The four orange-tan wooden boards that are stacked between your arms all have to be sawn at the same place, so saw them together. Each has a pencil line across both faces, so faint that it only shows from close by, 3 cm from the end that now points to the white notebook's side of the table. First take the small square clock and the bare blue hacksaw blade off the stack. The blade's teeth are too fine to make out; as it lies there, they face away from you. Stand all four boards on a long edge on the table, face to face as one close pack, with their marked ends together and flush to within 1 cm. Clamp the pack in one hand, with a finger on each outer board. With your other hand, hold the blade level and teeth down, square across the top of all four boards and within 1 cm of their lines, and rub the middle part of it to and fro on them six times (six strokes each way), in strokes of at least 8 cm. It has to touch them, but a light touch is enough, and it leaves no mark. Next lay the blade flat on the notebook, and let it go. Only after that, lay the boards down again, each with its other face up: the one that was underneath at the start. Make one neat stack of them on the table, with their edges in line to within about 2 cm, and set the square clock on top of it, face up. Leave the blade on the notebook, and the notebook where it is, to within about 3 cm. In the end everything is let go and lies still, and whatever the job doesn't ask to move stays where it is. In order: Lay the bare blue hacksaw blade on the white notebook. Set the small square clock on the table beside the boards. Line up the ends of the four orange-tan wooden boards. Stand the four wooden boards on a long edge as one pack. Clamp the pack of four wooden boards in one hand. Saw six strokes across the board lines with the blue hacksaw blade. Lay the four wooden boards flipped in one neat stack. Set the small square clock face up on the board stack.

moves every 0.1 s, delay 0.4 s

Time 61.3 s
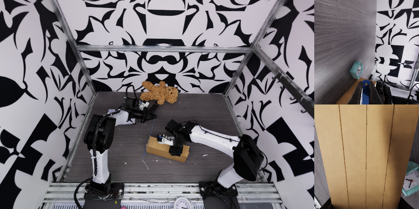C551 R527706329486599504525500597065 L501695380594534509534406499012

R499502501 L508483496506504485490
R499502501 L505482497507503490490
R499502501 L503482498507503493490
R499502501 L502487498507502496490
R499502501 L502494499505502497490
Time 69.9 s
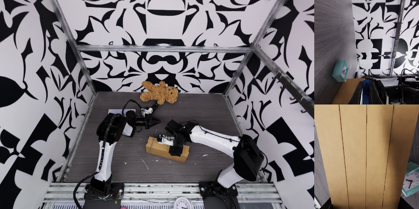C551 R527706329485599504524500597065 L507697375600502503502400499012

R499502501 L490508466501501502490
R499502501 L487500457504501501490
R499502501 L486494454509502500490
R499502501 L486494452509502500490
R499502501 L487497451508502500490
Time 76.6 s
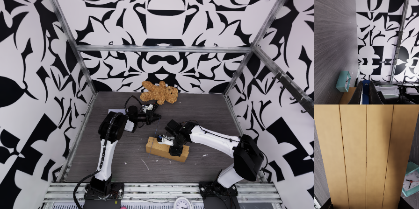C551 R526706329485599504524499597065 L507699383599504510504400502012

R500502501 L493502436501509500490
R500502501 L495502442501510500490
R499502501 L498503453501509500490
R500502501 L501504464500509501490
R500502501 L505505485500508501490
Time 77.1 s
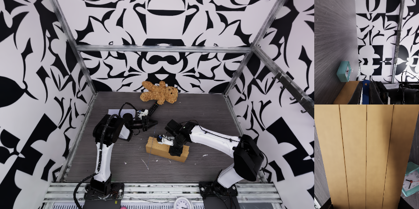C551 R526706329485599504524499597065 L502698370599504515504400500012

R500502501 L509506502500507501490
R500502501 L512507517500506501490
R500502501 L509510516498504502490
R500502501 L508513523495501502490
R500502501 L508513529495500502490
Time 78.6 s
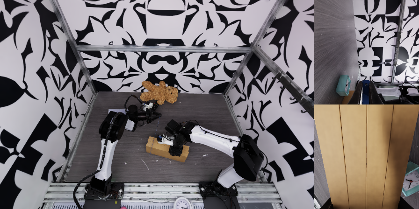C551 R526706329485599504524499597065 L508698386599503511503400499012

R500502501 L495500435502510500490
R500502500 L495502434501511500490
R500502500 L497502440501511500490
R500502500 L499503451501510500490
R500502500 L502504461501510501490
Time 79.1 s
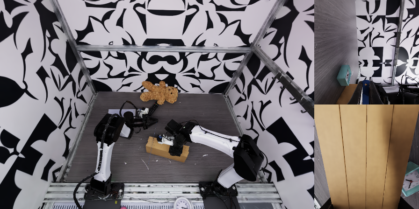C551 R526706329485599504524499597065 L502698374599504516504400500012

R500502500 L506505483500509501490
R500502500 L510506500500508501490
R500502500 L513507516499507501490
R500502500 L509510515497504502490
R500502500 L508513523495501502490
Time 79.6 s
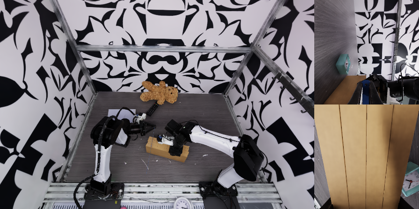C551 R526706329485599504524499597065 L499698364598502517503400498012

R500502500 L509513528495500502490
R500502500 L511512538496500502490
R500502500 L511509541497500502490
R500502500 L511507540498500502490
R500502500 L509506534
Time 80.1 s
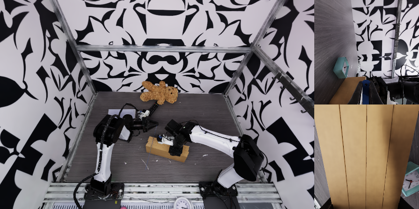C551 R526706329485599505524499597065 L504697370600501510502400496012

R500502500 L505502518
R500502500 L502497505498501502490
R500502500 L497491495499502505490
R500502500 L495483492501503508490
R500502500 L489479488503503513490
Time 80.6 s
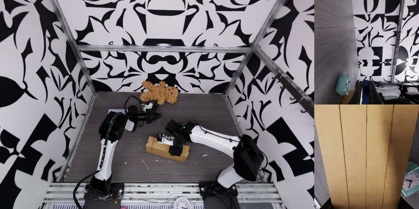C551 R526706329485599505525499597065 L509697386600502510503400498012

R500502500 L484482484502503517490
R500502500 L482488480499503520490
R500502500 L482495477495504522490
R500502500 L483499476493504522490
R500502500 L481500475493504523490
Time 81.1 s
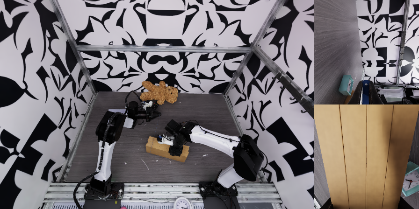C551 R526706329485599505525499597065 L507695387599511511512401493012

R500502500 L480501479494505523490
R500502500 L479501484496507523490
R500502500 L479501489497509522490
R500502500 L479507490496509522490
R500502500 L479517489493509523490
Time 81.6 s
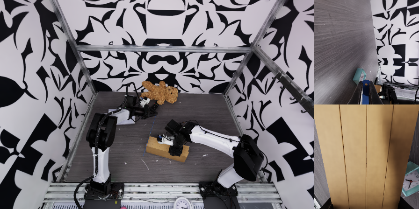C551 R526706329485599505525499597065 L501694386592537511539409483012

R500502500 L479520487491508524490
R500502500 L479516488492508524490
R500502500 L479511489494508523490
R500502500 L479510489495507522490
R500502500 L479511489495507522490
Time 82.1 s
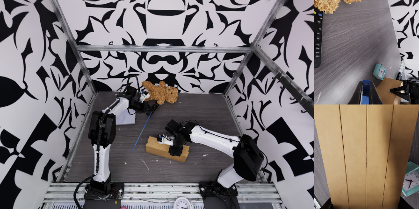C551 R526706329485599505525499597065 L493694392578561510560429463012

R500502500 L480515490496508520490
R500502500 L481518491497510518490
R500502500 L482521491499512515490
R500502500 L483522492500513513490
R500502500 L483522494502514511490
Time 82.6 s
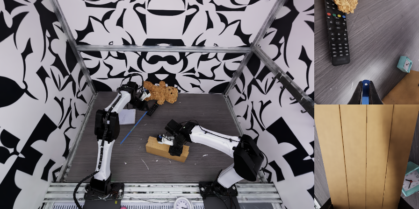C551 R526706329485599505525499597065 L486698397558581509571455446012

R500502500 L483520498503514511490
R500502500 L483520501504514510490
R500502500 L484518503505513509490
R500502500 L490511499502508506490
R500502500 L492509499502506505490
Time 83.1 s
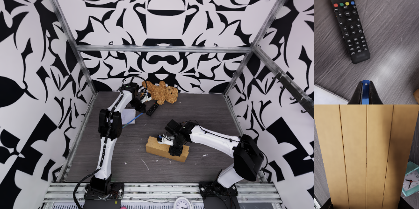C551 R526706329485599505525499597065 L479708400542590508563477426012

R500502500 L493510498501505504490
R500502500 L494512497500504503490
R500502500 L494514494497501503490
R500502500 L496514491496499502490
R500502500 L497513490495498501490
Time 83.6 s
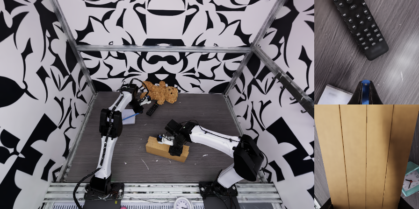C551 R526706329485599505525499597065 L473713404533594512548494413012

R500502500 L498512489495497500490
R500502500 L499509491495496499490
R500502500 L499510490495496499490
R500502500 L500507490494495498490
R500502500 L501506488493493498490
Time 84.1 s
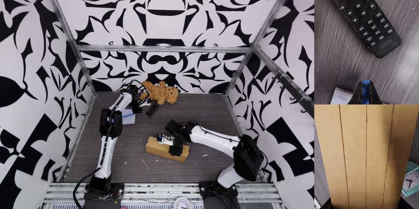C551 R526706329485599505525499597065 L470718407528595516536505407012

R500502500 L502504487492492497490
R500502500 L503503486492491497490
R500502500 L503503485491491496490
R500502500 L503503485491491496490
R500502500 L504500487492491496490
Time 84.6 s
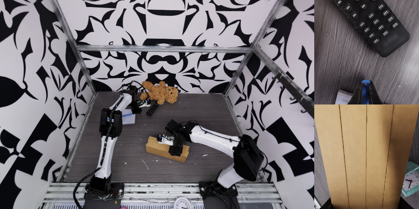C551 R526706329485599505525499597065 L469720408527595518532509406012

R500502500 L504498489493492496490
R500502500 L504497492495494497490
R500502500 L503496495497495497490
R500502500 L503496498499497498490
R500502500 L502496499
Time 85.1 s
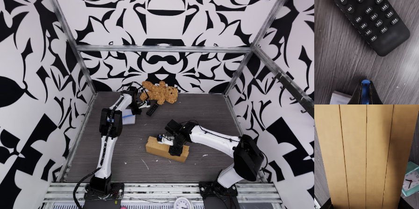C551 R526706329485599505525499597065 L469721406526595515534506406012

R500502500 L501494502
R500502500 L501493502
R500502500 L501493503
R500502500 L500493503
R500502500 L501494503
